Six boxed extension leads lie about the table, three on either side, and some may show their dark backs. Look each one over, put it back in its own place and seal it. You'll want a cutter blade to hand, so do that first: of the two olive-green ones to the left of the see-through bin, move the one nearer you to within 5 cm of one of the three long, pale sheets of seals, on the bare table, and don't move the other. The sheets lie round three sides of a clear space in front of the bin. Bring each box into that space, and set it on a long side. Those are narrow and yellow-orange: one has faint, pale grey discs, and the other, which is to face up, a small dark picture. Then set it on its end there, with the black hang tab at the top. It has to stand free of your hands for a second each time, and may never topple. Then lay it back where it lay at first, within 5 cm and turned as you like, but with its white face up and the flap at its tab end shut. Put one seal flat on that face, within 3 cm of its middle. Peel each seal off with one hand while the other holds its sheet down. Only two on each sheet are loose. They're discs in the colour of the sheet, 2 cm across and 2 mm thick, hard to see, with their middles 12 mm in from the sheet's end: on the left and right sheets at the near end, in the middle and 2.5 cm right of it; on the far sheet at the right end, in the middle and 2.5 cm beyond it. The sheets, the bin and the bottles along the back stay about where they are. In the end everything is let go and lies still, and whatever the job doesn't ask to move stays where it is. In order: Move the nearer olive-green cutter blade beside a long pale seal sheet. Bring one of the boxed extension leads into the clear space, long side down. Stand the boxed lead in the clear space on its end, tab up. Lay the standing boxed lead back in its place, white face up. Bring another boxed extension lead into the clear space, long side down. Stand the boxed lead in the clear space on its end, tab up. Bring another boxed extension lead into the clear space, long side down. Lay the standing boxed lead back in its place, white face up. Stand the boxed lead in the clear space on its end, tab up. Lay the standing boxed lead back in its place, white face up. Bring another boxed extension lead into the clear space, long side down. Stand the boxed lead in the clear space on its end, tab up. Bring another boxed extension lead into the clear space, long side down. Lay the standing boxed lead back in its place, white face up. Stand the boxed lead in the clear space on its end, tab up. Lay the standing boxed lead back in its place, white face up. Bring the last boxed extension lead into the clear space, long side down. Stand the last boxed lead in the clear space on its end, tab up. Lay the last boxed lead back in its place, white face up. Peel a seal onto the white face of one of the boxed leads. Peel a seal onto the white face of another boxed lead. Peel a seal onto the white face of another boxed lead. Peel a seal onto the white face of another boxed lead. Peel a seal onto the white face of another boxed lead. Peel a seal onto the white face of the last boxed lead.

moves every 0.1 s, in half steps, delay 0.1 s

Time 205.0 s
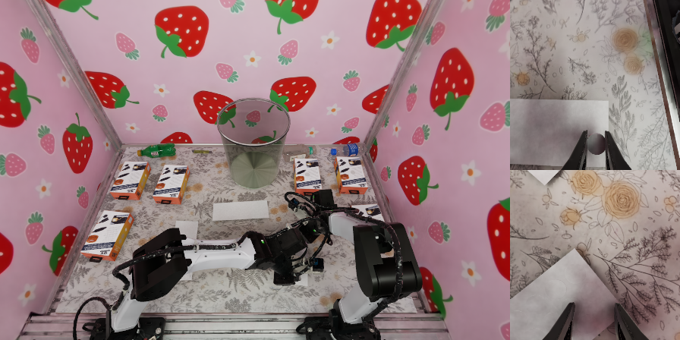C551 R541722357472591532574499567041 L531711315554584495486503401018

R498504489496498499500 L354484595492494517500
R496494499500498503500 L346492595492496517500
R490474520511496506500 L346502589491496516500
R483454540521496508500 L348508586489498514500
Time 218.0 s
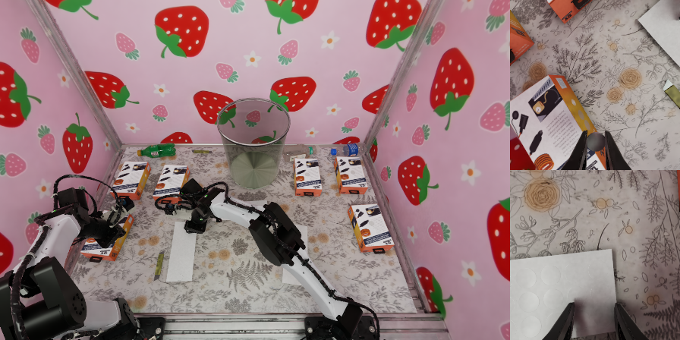C551 R438722362451587505509499600041 L384700348514592535577512437018

R505510496 L406512535496490495500
R507510498 L433522522495494494500
R505510496 L467528510493498490500
R505510496 L484532505491500488500
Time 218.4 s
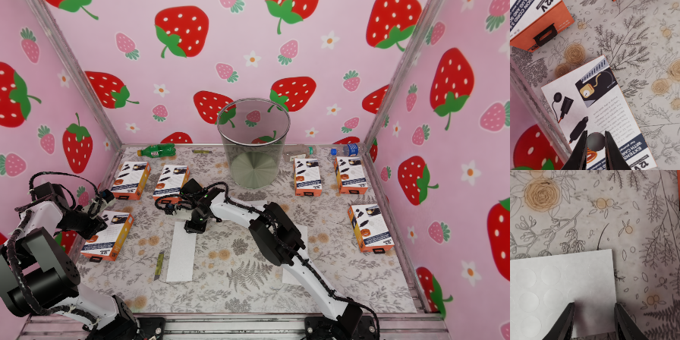C551 R438722362451587505509499600041 L369702353512593534582510443018

R507510498 L493528502493502490500
R507510498 L497522500494502491500
R505510496 L497510500498502493500
R505508496 L496504502500502493500
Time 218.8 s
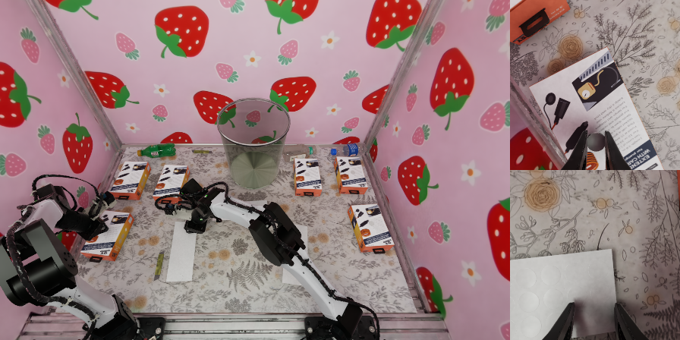C551 R438722362451587505509499600041 L368706353515594530582505443018

R506508499 L496502502500502493500
R506510499 L496502502499502494500
R505510496 L496502502
R505510496 L496500502
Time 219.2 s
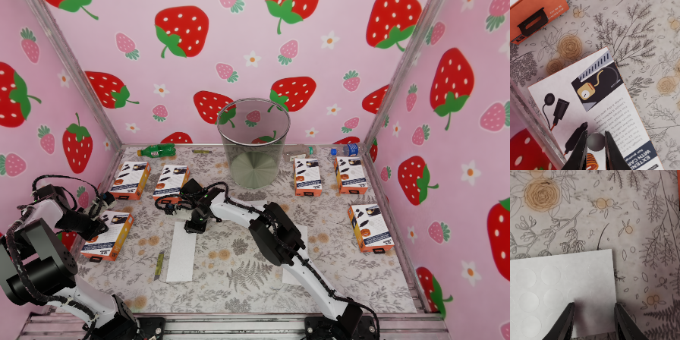C551 R438722362451587505509499600041 L368707354515594530582505443018

R507510498
R505510496
R507510498
R507510498
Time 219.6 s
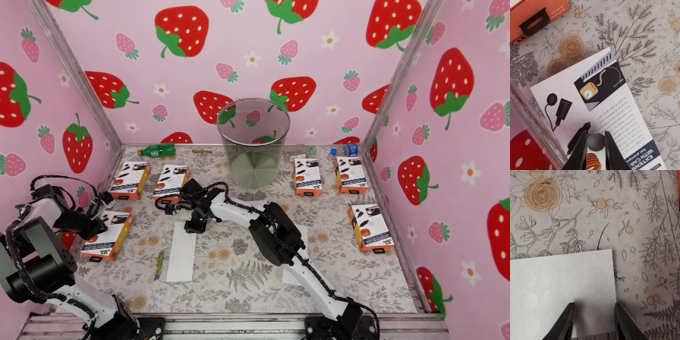C551 R438722362451587505509499600041 L368707354517594530582504443018

R507510498
R507510498
R507510498
R505510496 L500506500
R507510498 L500510500498498499500
R506510499 L500520497495498496500
R507510498 L502528497494498495500
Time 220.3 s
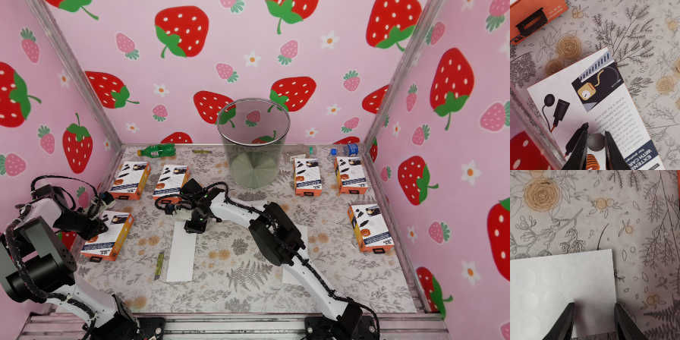C551 R438722362451587505509499600041 L368707354518594529582502442018

R505510496 L502524497494498495525
R505510496 L502514497495498496525
R506510499 L500498500500498500515
R506510499 L495492504505498504500
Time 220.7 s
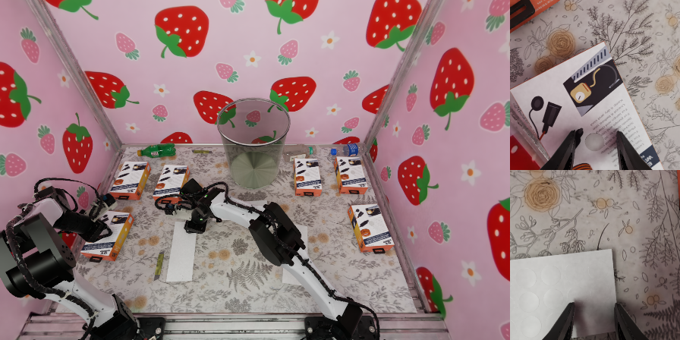C551 R438722362451587505509499600041 L369710353521594526582498442042

R505510496 L496472505510502507500
R504510498 L500450507516504512500
R506510499 L528444496520514513500
R506508499 L555442486523524512500
R507510498 L601466466517538508500
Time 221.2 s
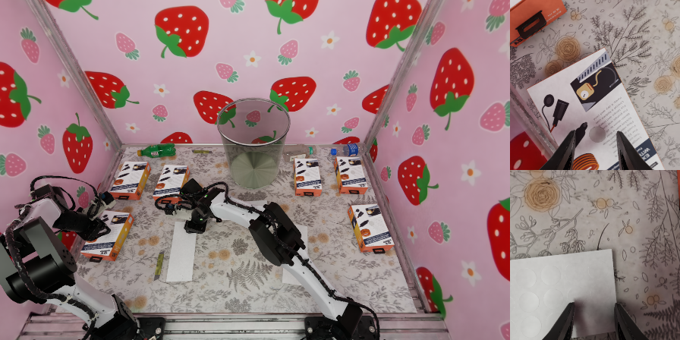C551 R438722362451587505509499600041 L369705353518593531580505441042

R506508499 L633492452512548504500
R507510498 L654512441508552499500
R505510496 L659518434510554497500
R505510496 L658518436512554497500
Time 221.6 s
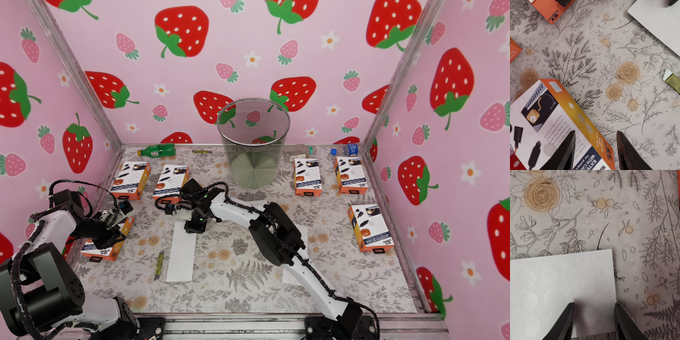C551 R438722362451587505509499600041 L389703345524592531564509424042

R506510499 L657516438515554496500
R505510496 L652516444518556496500
R507510498 L648518449522554494500
R506510499 L636528445519552492500
